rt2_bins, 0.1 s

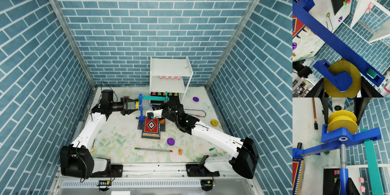R 313 5 267, 68 65 -35, 50 -5 86, 13. L 321 119 270, 31 -89 -33, 67 -4 74, 55. Camera -122 58 892, 63 -1 -78, -1 -100 0

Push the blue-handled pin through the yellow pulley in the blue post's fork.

0 128 128 128 128 128 128 255 128 128 128 128 128 128 215
